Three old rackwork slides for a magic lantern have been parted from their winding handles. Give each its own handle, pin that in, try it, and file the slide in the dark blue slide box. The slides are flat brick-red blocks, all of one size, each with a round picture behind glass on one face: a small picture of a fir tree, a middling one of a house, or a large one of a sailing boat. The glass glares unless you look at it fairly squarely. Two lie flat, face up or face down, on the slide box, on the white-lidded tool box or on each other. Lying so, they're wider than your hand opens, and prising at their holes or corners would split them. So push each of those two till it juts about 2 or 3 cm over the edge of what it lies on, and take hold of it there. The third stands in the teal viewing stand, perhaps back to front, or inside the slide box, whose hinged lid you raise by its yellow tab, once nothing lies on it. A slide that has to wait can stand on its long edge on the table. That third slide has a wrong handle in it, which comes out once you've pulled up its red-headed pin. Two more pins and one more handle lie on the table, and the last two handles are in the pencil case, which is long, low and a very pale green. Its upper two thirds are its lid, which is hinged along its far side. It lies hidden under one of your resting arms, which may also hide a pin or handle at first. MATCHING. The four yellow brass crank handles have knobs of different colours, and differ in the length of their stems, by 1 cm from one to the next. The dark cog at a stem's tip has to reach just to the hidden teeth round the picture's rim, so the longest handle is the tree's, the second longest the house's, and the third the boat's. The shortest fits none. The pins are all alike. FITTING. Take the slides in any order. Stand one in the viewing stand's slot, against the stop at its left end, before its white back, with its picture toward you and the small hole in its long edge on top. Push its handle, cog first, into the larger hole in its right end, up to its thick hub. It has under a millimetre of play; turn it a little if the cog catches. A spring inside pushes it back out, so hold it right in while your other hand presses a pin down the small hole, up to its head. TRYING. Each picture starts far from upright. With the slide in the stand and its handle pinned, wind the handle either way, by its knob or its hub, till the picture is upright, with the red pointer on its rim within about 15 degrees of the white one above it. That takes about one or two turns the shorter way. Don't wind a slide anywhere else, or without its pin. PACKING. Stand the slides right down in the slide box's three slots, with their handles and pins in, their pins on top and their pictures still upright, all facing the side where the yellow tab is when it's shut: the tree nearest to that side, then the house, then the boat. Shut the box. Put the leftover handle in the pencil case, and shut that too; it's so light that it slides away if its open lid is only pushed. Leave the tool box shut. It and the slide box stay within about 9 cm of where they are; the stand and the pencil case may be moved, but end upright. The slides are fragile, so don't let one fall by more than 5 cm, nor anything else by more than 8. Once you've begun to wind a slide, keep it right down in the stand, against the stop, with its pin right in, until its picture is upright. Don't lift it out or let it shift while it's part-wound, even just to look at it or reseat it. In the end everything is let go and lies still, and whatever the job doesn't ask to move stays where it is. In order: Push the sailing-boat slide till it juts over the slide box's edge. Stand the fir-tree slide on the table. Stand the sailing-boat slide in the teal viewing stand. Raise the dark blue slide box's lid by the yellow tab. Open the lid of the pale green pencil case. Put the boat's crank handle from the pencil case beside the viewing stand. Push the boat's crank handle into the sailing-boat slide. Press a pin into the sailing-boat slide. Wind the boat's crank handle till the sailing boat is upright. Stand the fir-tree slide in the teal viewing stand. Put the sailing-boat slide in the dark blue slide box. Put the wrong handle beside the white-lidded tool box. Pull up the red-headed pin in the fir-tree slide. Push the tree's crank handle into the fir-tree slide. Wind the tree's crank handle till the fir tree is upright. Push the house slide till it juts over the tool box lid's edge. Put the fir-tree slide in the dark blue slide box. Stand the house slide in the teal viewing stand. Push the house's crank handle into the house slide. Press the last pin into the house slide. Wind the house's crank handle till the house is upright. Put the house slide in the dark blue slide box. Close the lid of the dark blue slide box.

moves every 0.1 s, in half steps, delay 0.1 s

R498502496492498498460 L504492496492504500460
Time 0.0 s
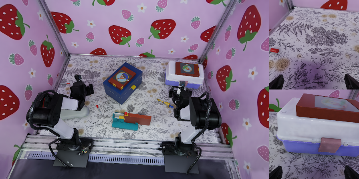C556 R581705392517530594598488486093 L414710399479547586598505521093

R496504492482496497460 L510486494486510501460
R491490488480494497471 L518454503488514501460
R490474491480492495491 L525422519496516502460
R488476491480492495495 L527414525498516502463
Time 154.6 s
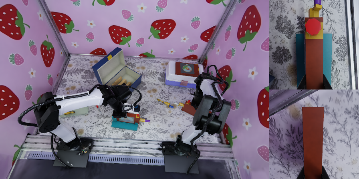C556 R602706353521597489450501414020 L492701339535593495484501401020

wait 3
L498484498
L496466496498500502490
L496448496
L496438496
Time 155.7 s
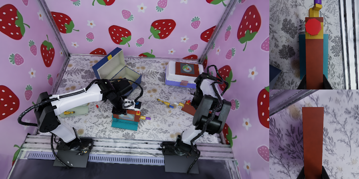C556 R602706353521597489450501414020 L492689338533594495484500401020

L498416498
L500432498498498498490
L499456512496492498490
L499472528496484498490
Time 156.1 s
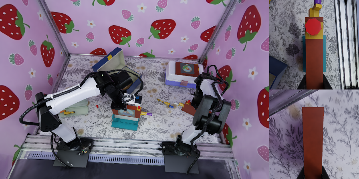C556 R602706353520597488450500414020 L492677339533594495484501401020

L491476553496472496490
R502498504 L484472577496462494490
R502498504 L487472563498470492490
R502498504 L485472565501470490490
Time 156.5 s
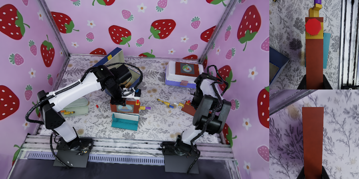C556 R602706353520597488450500414020 L490674346532595497497498400020

R502498504 L483474567502468492490
R502500504 L483476565502468492490
R502500502 L480476579504464492490
L478478583504462492490
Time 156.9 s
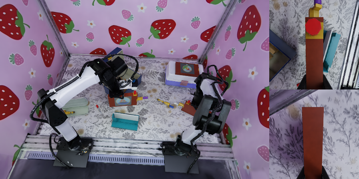C556 R602706353520597488450500414020 L487672355532595501513497401020

L482480577506466494490
L480480583506464494490
L478482585508464496490
L480482581508466494490
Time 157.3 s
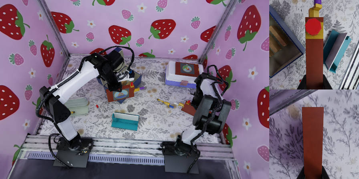C556 R602706353520597488450500414020 L483672366531595506530496405020

L476486587508464496490
L475486591508462496490
L478486589508464496490
L477490593510462495490
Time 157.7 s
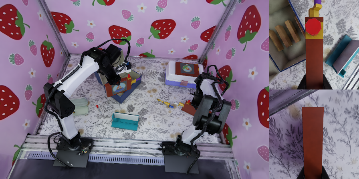C556 R602706353520597489450501414020 L479672378528595512546497411020

L475492593508462496490
L477492589508464496490
L475496589510464495490
L476498581510466495490
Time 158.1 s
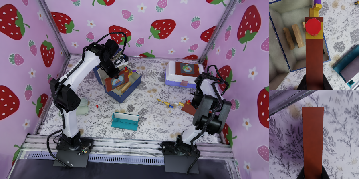C556 R602706353520597489450501414020 L476674391525595516561498421020

L478496575510470495490
L483492569512474495490
L483492559514478495490
L484492549514482493490
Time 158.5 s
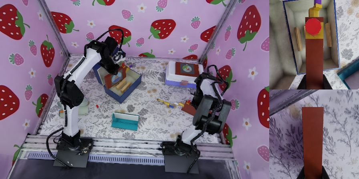C556 R602706353520597489450501414020 L473677399521596519571498430020

L486490547514484493490
L488492547514486493490
L490496547514488493490
L492496544514488493490
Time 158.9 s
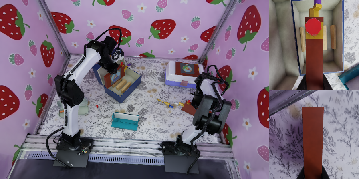C556 R602706353520597489450501414020 L471678402520596521575498434020

L492494544514488493490
L490494543514488495490
L492494538512492495490
L494490534514494495490
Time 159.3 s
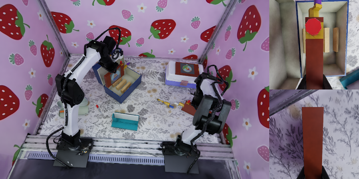C556 R602706353520597489450501414020 L471679404520595522577498437020

L496486530514494495490
L496484530514494495490
L495484528514496495490
L495484528514496495490
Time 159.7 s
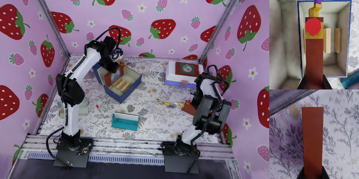C556 R602706353520597489450501414020 L471679405520595522578499437020

L495484524512496495490
L497486516510498495490
L498490508506498498490
L500492500
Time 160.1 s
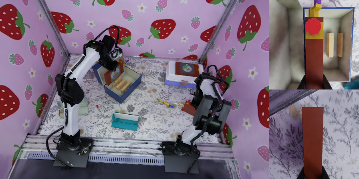C556 R602706353520597489450501414020 L470679409521594527579500439020

L500490496
L502490496
L500488496
L502488496
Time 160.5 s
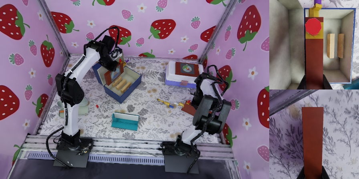C556 R602706353520597489450501414020 L470679409521594527579500439020

L502488496
L502492496
L502496498
hold
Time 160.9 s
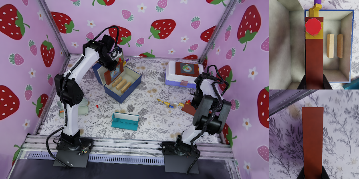C556 R602706353520597489450500414020 L470678409521594528579500439020

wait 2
R500482496498500500490 L500514502504500504490
R498466494496500500490 L502526504508498510490
R500446496 L504540502511500511490
R502430502500498500490 L512544501510500509490
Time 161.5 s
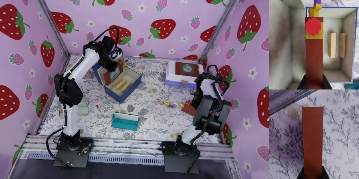C556 R602705352520597487450499414020 L469680408518594529580503440020

R500438504502490498490 L512542505510502503490
R494454500500482498490 L509540512510500499490
R486468497498470500490 L505542512506500498490
R480470499498458500490 L507558512
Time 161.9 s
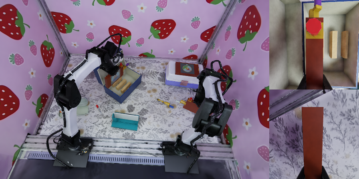C556 R602697352521597490453501412020 L470685406516593532579507439020

R472468503500450500490 L507566512496500498490
R466468504500444500490 L505570510492502496490
R462474502498442502490 L496570504486502499490
R460478500496442502490 L490574501484500499490
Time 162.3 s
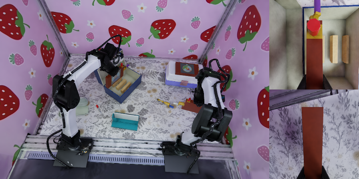C556 R598692352523597496474502403020 L471687408519591536579507439020

R456484498496442502490 L490570497482500501490
R454486498496442502490 L490570495484500503490
R452486496498442504490 L490566491482502505490
R450486499498442504490 L490566491482502507490
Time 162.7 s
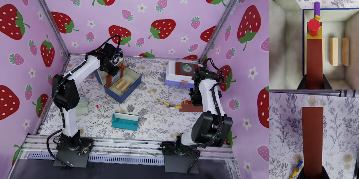C556 R593688351524597501502501400020 L472688409522591536579505439020

R446488499498442506490 L487564489482502507490
R442490501498442506490 L487564489482502507490
R442492501496442506490 L489562489482502507490
R442492501498442506490 L487558485482500509490
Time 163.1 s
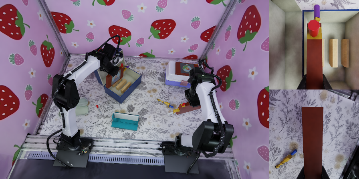C556 R586686350523597507530500405020 L472689410523590536579504439020

R440492501498444508490 L485552481483500511490
R440492499498444508490 L483548479483500511490
R438492499498444508490 L483548479483500511490
R438492501498442506490 L483546477483500511490
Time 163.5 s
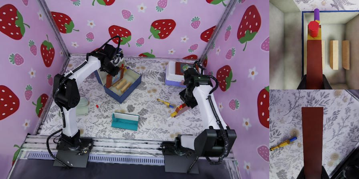C556 R578683349519597513555500417020 L473690411524590537579504439020

R438492501498442506490 L481544475483500511490
R436492501498444506490 L481542475483500511490
R436492501498444508490 L481540473483500511490
R434490501498444508490 L481540473483500511490
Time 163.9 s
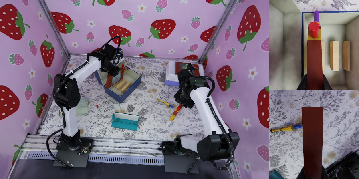C556 R571682347515598516576499435020 L473690411524590537579504439020

R434488503500444508490 L481540473483500511490
R432484503502444508490 L479540473481500511490
R432482505502444508490 L479540473481500511490
R430480506503444510490 L479538473481500511490
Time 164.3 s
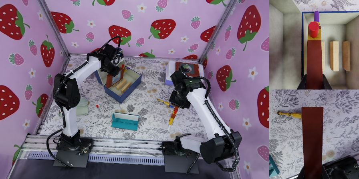C556 R563682346511598517591497459020 L473691411524590537579503439020

R428478508503444510490 L479538473481500513490
R426480506503442510490 L479538471483500513490
R424480506503442510490 L479538471483500513490
R424482506501442510490 L479538471483500513490
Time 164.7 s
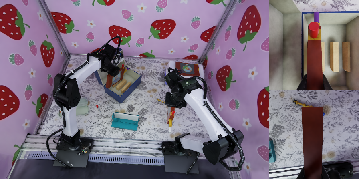C556 R555680345505598519599498486020 L473691412525590537579503439020

R422482506500444508490 L479538471481500513490
R420484506500444508490 L479538471481500513490
R416486504500444508490 L479538471481500513490
R416486504501444510490 L479536471483500513490
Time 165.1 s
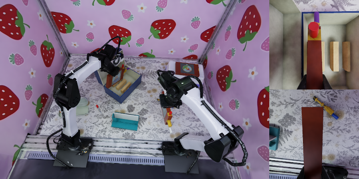C556 R546678344499598519599498514020 L473691412525590537579503439020

R414486504499444510490 L479536471483500513490
R412484504501444510490 L479536471483500513490
R408484505501442510490 L479536471481500513490
R406484503501442510490 L481536473483500511490
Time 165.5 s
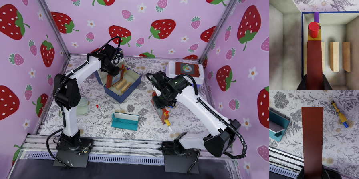C556 R537677343495598518592497540020 L473691412525590537579503439020

R402486501501442512490 L481534473483500511490
R400486501501442512490 L481534473483500511490
R398488499499442512490 L481534473483500511490
R396488499501442512490 L481534473483500511490
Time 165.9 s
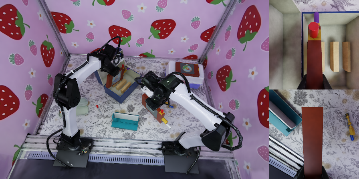C556 R527676342491599515577497564020 L473691412525590537579503439020

R394490499501442514490 L481534473483500511490
R392492495499442514490 L481534473483500511490
R390494496499442514490 L481534473483500511490
R388498494499442514490 L481532473483500511490
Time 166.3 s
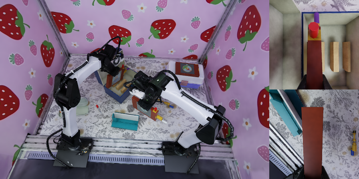C556 R516676341488599512557497582020 L473691412525590537579503439020

R410498495499456514490 L479532473483500511490
R416502494499460514490 L479532473483500511490
R422502494499464514490 L479532473483500511490
R420504494499464514490 L479532473483500511490
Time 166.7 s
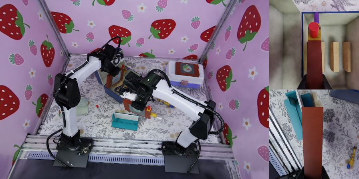C556 R507677341486599509538497592020 L473691412525590537579503439020

R428502494497472514490 L479532473483500511490
R436504493497478516490 L479532473483500511490
R440504493497482516490 L479532473483500511490
R442508493497482516490 L481532473483500511490
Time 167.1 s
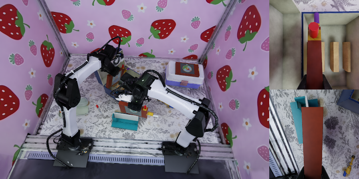C556 R502678340484599507527497596020 L473691412525590537579503439020

R444512493495484514490 L479532473483500511490
R446514493495484512490 L479532471483500511490
R447516491495484512490 L479532471483500511490
R447516489495484512490 L479532473483500511490
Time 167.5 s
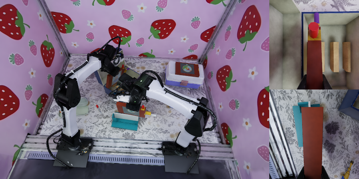C556 R499679341482598507522497597020 L473691412525590537579503439020

R453514490495488512490 L479532473483500511490
R457512490493490510490 L479532471483500511490
R461510490492494508490 L479532471483500511490
R463510490492494508490 L479532473483500511490
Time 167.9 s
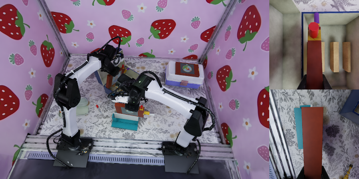C556 R497680341481598507519497598020 L473691412525590537579503439020

R463506490493494510490 L479532471483500511490
R465504490495494510490 L479532471483500511490
R470504492495496510490 L479532473483500511490
R478500495496496508490 L479532471483500511490
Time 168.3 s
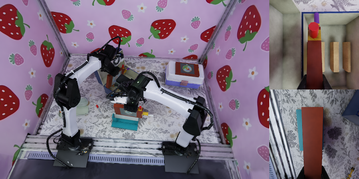C556 R495681340480598505517499598020 L473691412525590537579503439020

R488498499 L479532471483500511490
R494498500 L479532473483500511490
L479532471483500511490
L479532471483500511490
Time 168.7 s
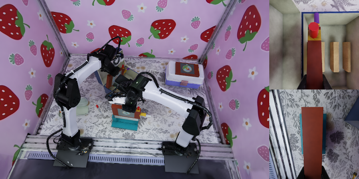C556 R493681339477597503516501599020 L473691412525590537579503439020

L479532471483500511490
L479532471483500511490
L483526477486500509490
L487520483490500506490
L491514488492500504490
L494508490494500504490
L496506492496500502490
L498500496
L498500496
L498500496
L498494496502500500490
L498488496508500498490
L498484494512500497490
